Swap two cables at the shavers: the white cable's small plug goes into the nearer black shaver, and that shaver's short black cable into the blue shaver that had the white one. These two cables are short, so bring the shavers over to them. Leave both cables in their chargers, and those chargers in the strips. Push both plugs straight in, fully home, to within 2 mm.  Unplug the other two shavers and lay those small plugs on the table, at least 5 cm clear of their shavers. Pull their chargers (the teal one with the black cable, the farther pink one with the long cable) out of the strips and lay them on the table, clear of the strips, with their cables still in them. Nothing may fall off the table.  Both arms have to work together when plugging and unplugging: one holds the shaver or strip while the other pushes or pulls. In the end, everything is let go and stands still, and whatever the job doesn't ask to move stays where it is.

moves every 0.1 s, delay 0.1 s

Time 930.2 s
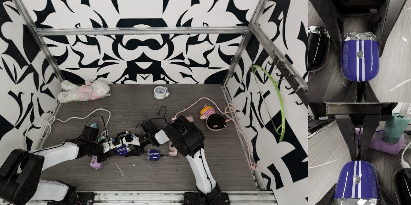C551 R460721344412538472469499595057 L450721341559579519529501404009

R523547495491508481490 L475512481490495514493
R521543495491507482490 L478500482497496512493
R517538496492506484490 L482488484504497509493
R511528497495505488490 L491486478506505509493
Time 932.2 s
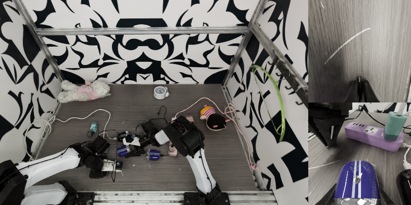C551 R460721343412537470467499595057 L442723316521598496498497400009

R498499503 L507499506504502498493
R498498503 L507499506503502498493
R499498502 L507499506503502497493
R499498502 L507499506503502497493
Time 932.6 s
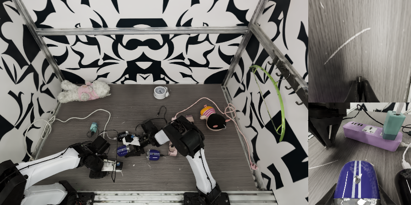C551 R460721344412538471468499595057 L442723316521598496497497400009

R500499500 L507499506503502497493
L507499506503502497493
L507499506503502497493
L507499506503502497493
R500498500500499500514 L503500504502501499519
R500496500500499500510 L500502501500500500519
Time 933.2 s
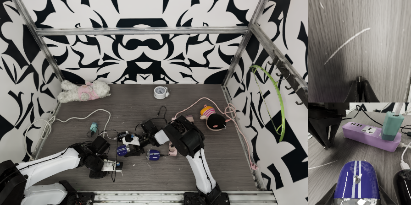C551 R460721344412538471468498595057 L442723316521598496497497400011

R500495500500499500509 L500501501500499500515
R502496498 L500500502
R503489496500500501500 L500486503505500497500
R504481496503500503500 L500472503508500495500
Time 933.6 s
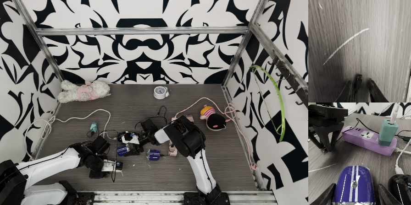C551 R459717345411537472468495595067 L442723315521598496497497400025

R504469496505499505500 L500459503511499492500
R504463496507499506500 L500452502512499491500
R511463494506501504500 L493451504510496492500
R518466490505503501500 L485452506508493493500
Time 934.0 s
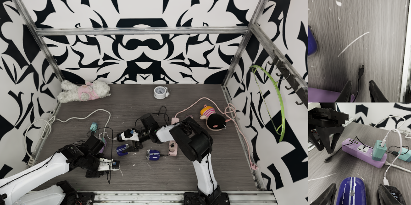C551 R458702346408532476469483594067 L442711317529595509498510401025

R531478487501507495500 L477461507504489496525
R539489487498510489500 L474469505501489497525
R544501487495512485500 L475475503498490498513
R547508488494513482500 L476477503498491497500
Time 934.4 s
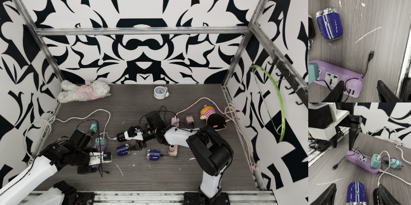C551 R467688341407533483475478594067 L433702321528595517515513402050

R548511487492514481500 L478476504499491497500
R549512486492514481500 L479476505499492496500
R550512485491514480494 L480476505499492496500
R550512485490513480494 L480476505499492496500
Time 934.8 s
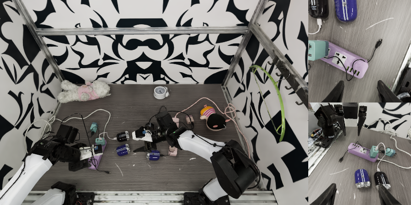C551 R479682337410543495485481597065 L423696324525595520530512405050

R550513484489513480500 L481477505499492496500
R551515482488512480500 L481477505500492496500
R551514481487512480500 L481476506500492496500
R548513482487511481500 L482477506501492496500
